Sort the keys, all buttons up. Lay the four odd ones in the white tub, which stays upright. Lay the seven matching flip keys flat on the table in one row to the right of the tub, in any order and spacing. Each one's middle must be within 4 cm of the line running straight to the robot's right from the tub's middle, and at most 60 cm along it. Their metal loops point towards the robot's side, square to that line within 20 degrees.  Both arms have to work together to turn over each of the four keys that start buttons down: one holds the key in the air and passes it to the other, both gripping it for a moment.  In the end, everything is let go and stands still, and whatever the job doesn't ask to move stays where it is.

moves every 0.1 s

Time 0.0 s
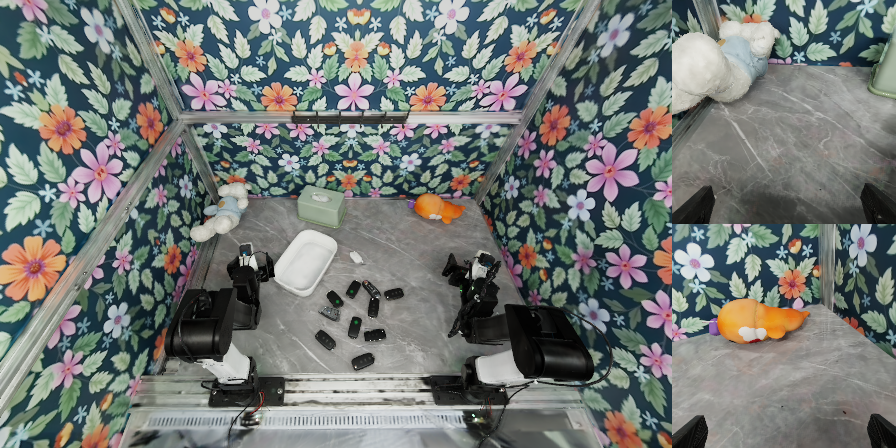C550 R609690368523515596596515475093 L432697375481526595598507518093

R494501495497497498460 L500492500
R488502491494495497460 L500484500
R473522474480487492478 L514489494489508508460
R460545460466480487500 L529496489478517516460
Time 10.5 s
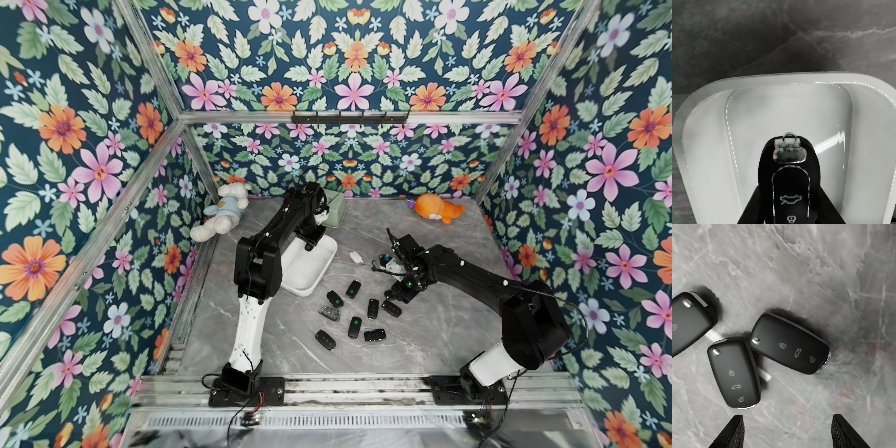C550 R557706345492599511573498568051 L482700390507599509586499449029

R488504469489481489500 L477537528511475498490
R499505481493490492500 L490540516508487498490
R505505487495495494500 L499534511507495498490
R506505489496497495500 L503521510506498498490
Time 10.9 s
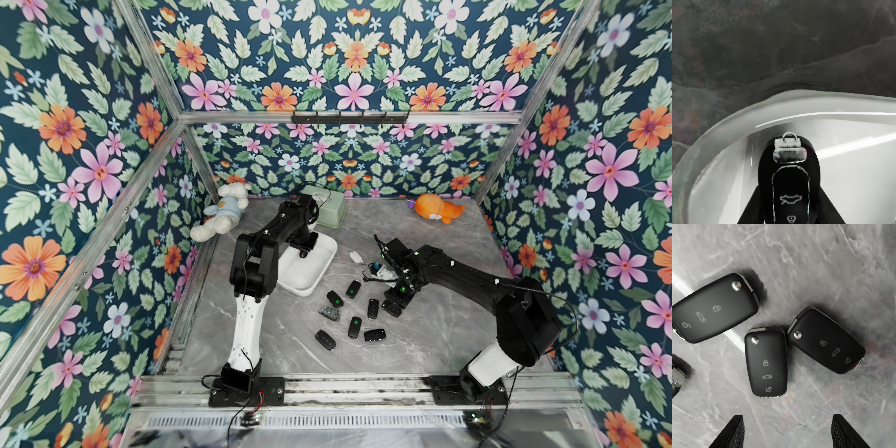C550 R552706340497600505562498578051 L475716393504599512595500468029

R506505490496498495500 L502517506504499499490
R505505490496499496500 L502511504503499500490
R505505490496499496500 L501508502
R504505491496499496500 L501505502
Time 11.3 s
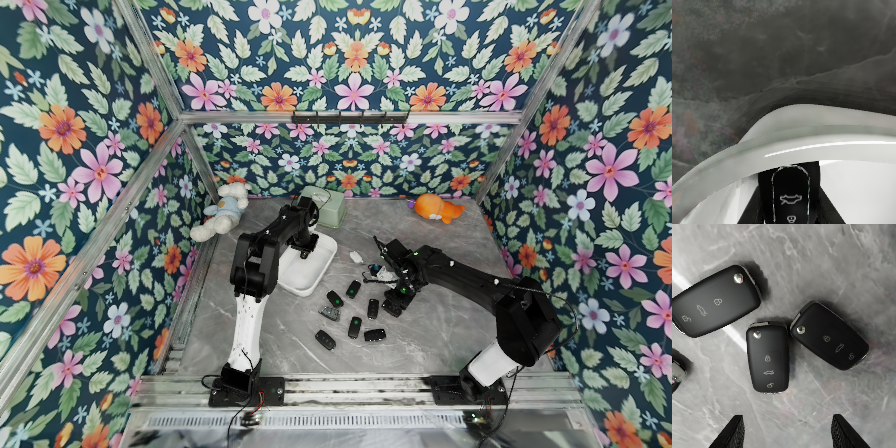C550 R553706339498600504561498579051 L475718394504599514595500469029

R504504493497499497500 L500503501
R503503496 L500503501
R502501498 L500503500
L500503500
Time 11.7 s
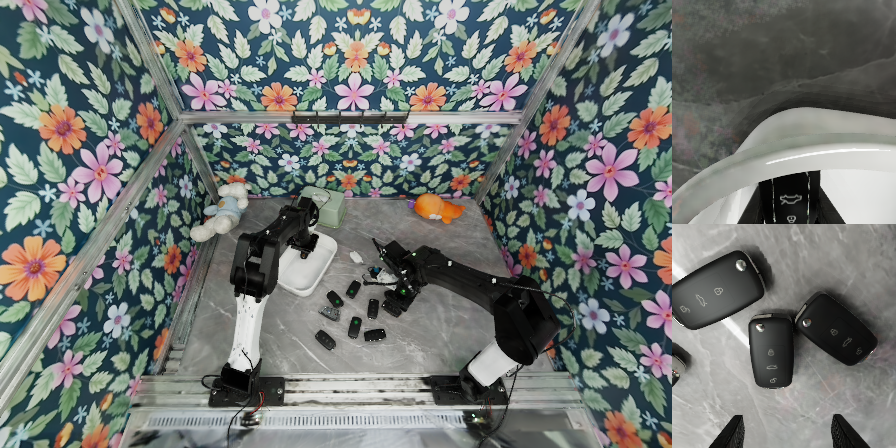C550 R554707337501600502561498580051 L475719394504599515595501469029

hold
L501500500501501500514
L501499500500501500512
L501499500500501500510
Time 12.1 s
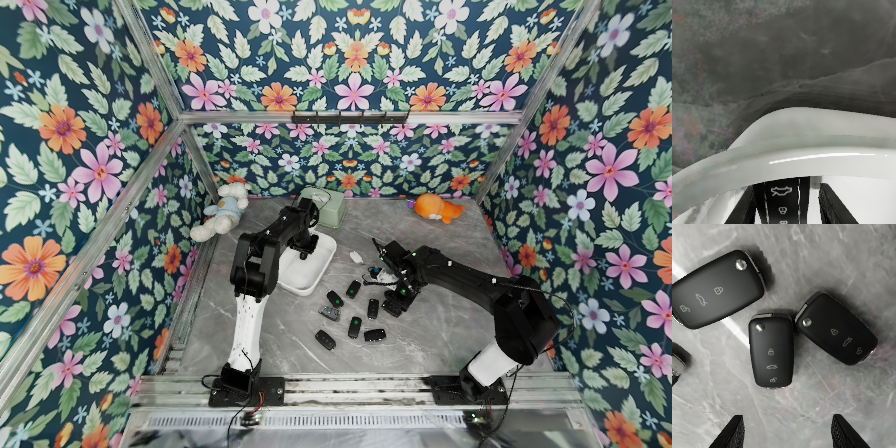C550 R554707337501600502560498580051 L475720394504599516595501469040

hold
hold
hold
hold
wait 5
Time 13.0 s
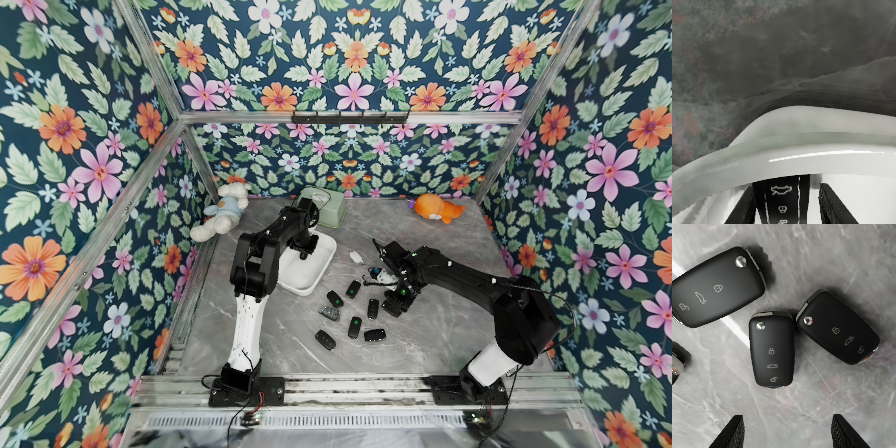C550 R554707337501600501560498580051 L475719394504599515595501469040

hold
hold
hold
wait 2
R498507498
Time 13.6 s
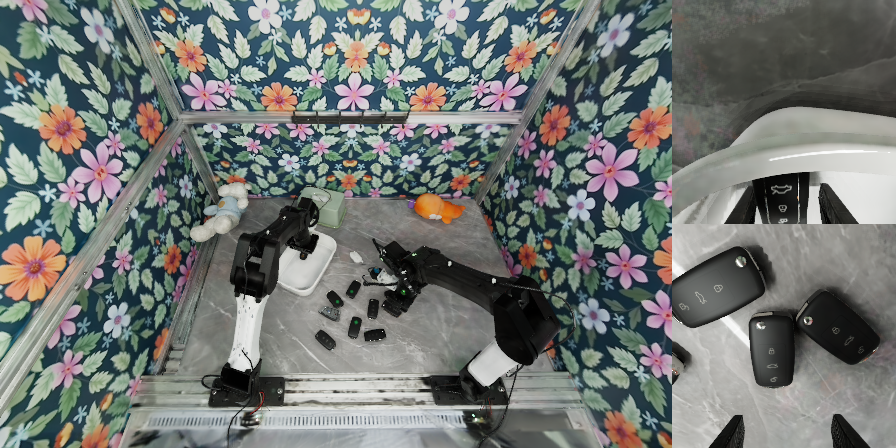C550 R554707337501600501560498580051 L475719394504599515595501469040

R497515495499501500500
R493527498500501501500
R489536503502501502500
R492534502501502501500
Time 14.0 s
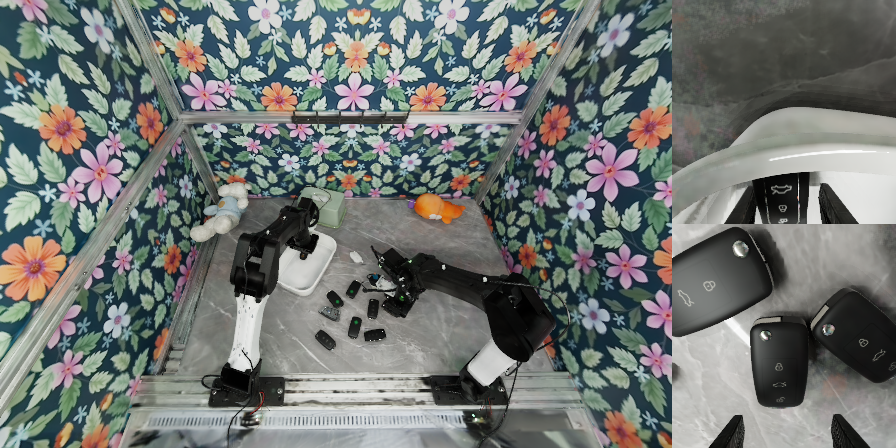C550 R554715335502600500560499580051 L475719394504599516595501469040

R496528500500502501500
R496514502
R495507503
R495503503
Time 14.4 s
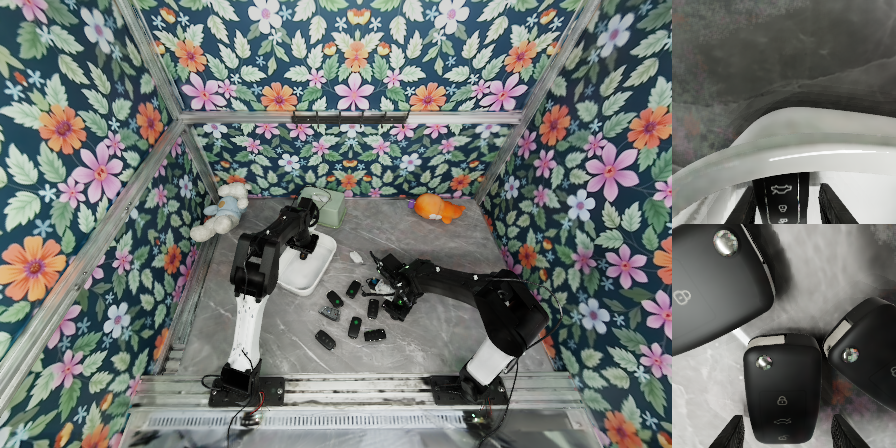C550 R554720335502600500560499580051 L475719394504599516595501469040

R496503502
R497503500
R498503500
R498502500
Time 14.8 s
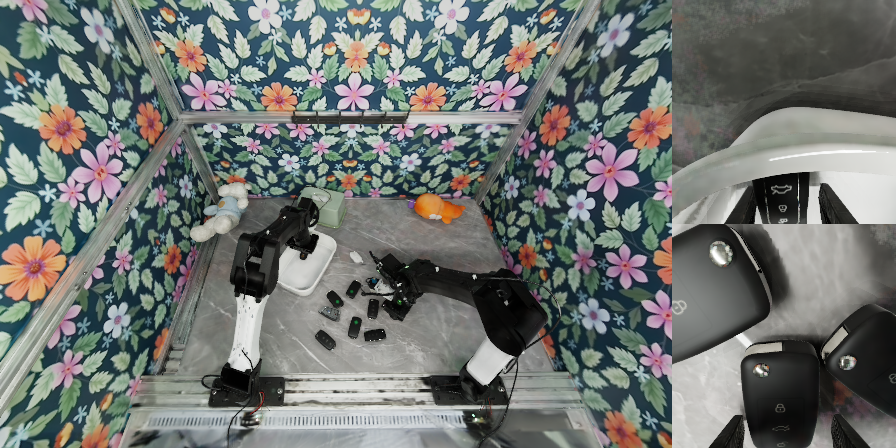C550 R554721335502600500560499580051 L475719394504599516595501469040

R498501500
hold
hold
hold
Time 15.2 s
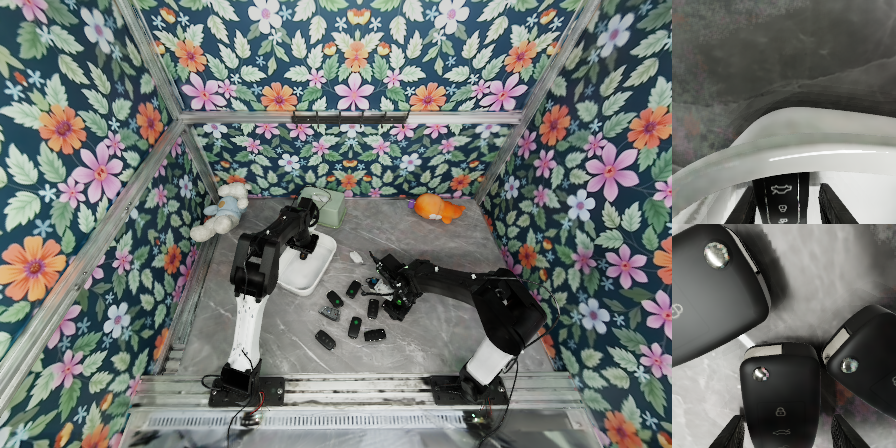C550 R553721335501600500561499579051 L475719394504599516595501469040

hold
R499499500500499500464 L500492499
R499499500501499500464 L500484499
R500499500501500500480 L498463492498500500500
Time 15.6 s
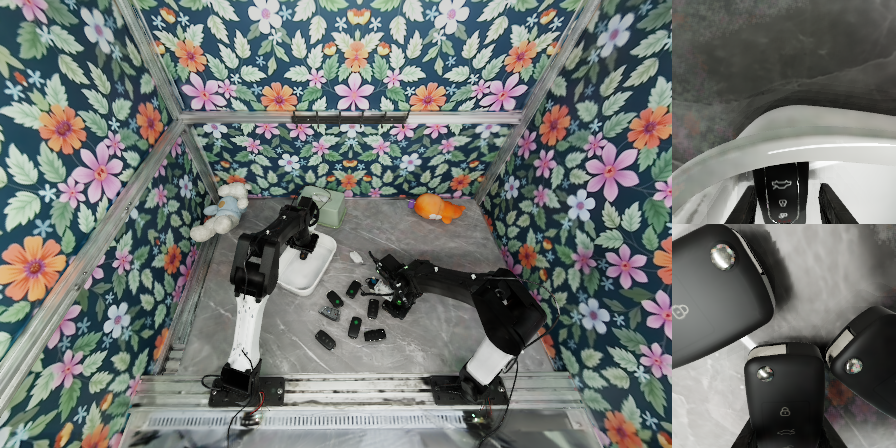C550 R553721335501600500561499579032 L475717394504599515595501469040

R500499501501500500484 L497445486496500501500
R501492501500500500484 L508434475497505501500
R501485501500500500484 L519428466499509500500
R505466500499502499490 L535447450500516500515
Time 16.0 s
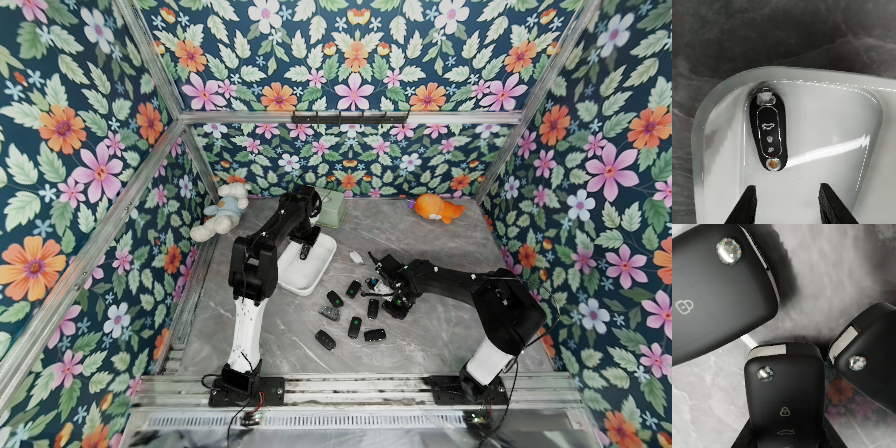C550 R553720334502600499561500579032 L479701390504599514593501464044

R509448500498504498490 L546469441500521501515
R526451518500516500490 L549491432497524502509
R544462533502528501490 L547503431495525503500
R561482541500536499490 L545504434496525503500
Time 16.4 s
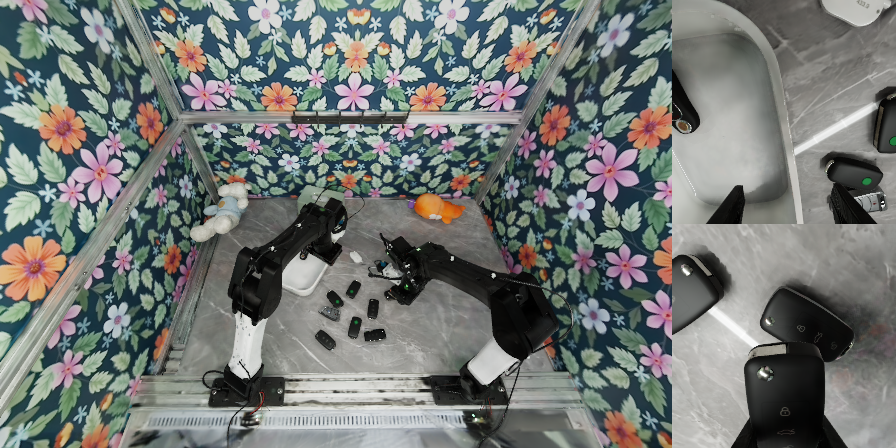C550 R557708341500600500570500571032 L494698371505599509582501443056

R564491542499537499490 L544501436498526502500
R559494543499534499490 L545498437499527502500
R559497544499533499490 L546497437499527502500
R559497545499532500490 L545499437499527502500
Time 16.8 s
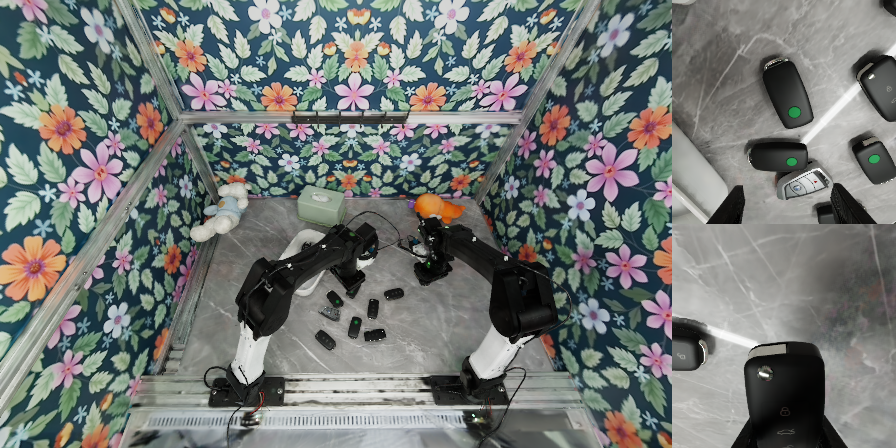C550 R580707357501600499594499534032 L514699348504600504558501418056

R559497546500530500490 L542501436498528503500
R556504547501527500490 L541502436498528504500
R553511546502524500490 L541504438498527504500
R534525530501515500490 L540512447498524504500
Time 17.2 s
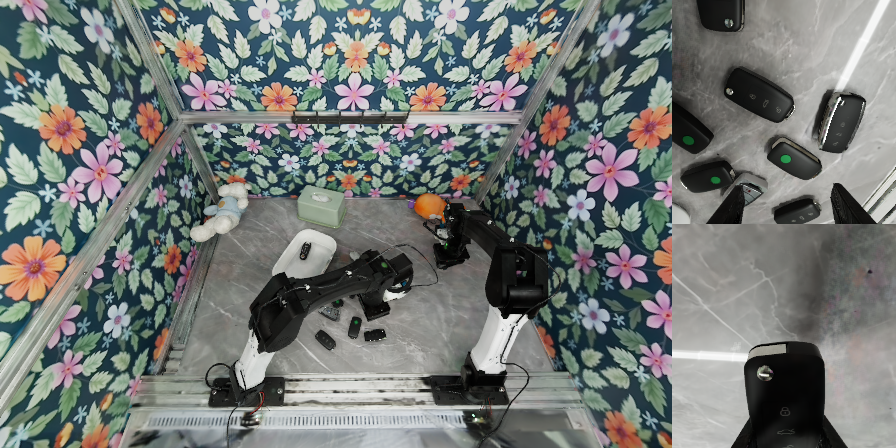C550 R599710373501600500600499506032 L531699326504600502529501404056

R518534517501508500490 L537522455499521504500
R506531504500503500490 L518528473499512504500
R500526498499501500490 L504528488499505504500
R500516498 L497518499
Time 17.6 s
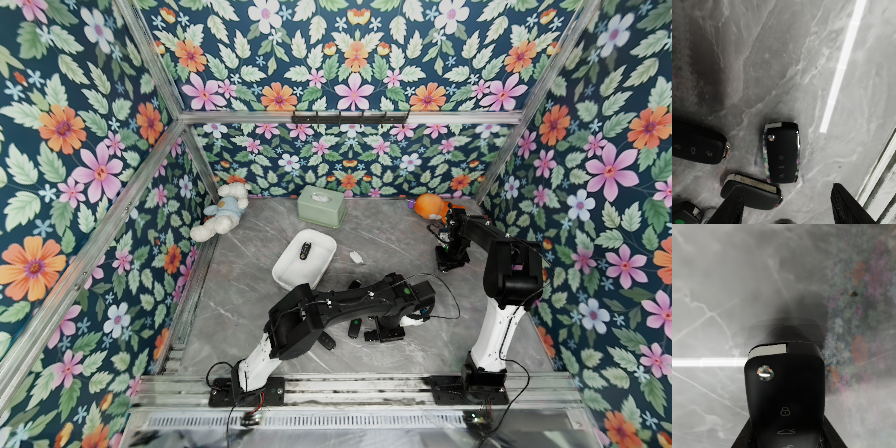C550 R602719374501600499600499501032 L539706316501600500514500401056

R500509500 L494512504
R501505500 L494510503
R500504499 L493509503
R500504498 L492509503499499503500
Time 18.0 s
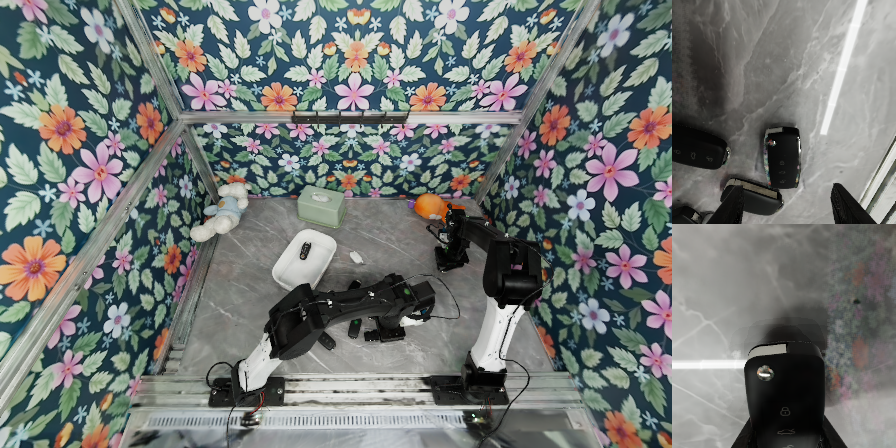C550 R602719375501600500600499501032 L540706316501600500514500401056

R500504497 L492509503499499503500
R500503497499500500523 L493508502
R500503498499500500523 L496505501
R500501499500500500518 L498502500
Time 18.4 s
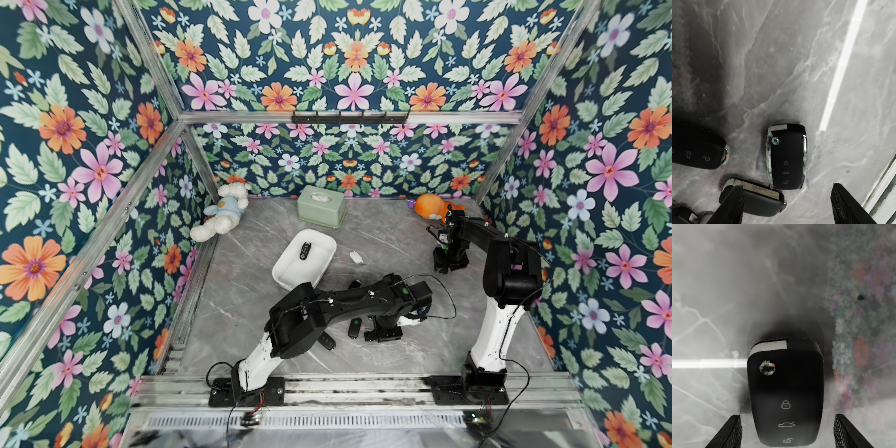C550 R602720374501600499600499501054 L538708316499600499515500401056

hold
hold
hold
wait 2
L499506501500498500500
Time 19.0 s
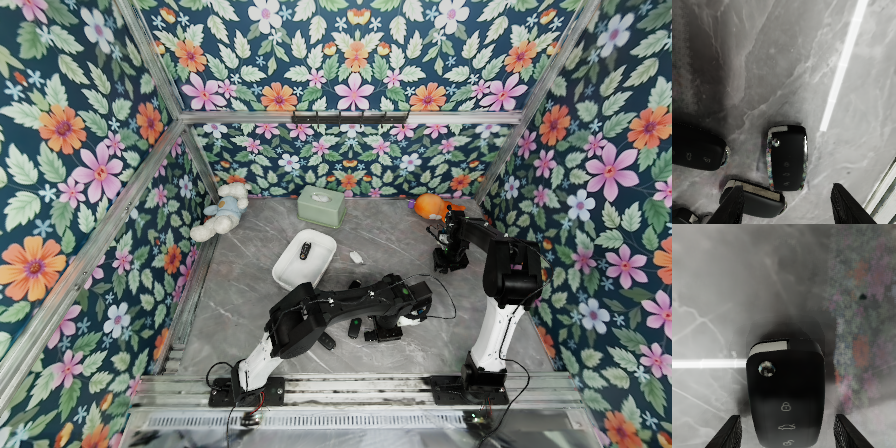C550 R602720374501600499600499501054 L538709316499600500515500401056

L499514502500496500500
L501524503501496499500
L505531505501495497500
L505530503501496498500
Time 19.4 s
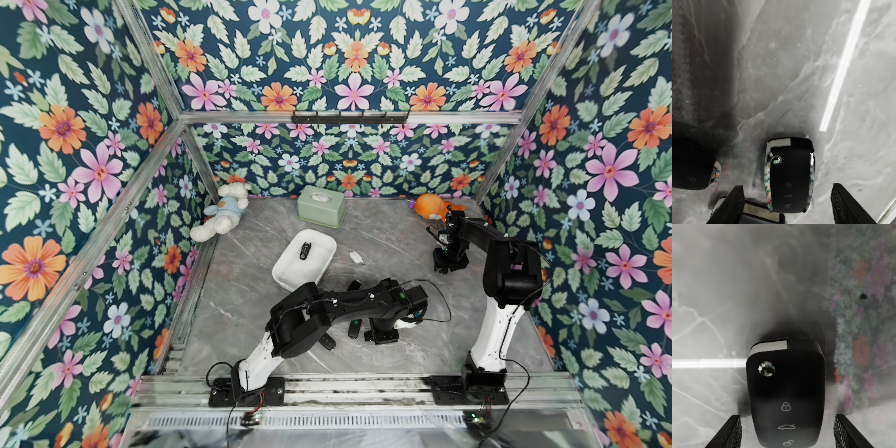C550 R602720374501600499600499501054 L536716317498600499516500401056

L504525502500497499500
L505513502501497499500
L504505502
L503501502
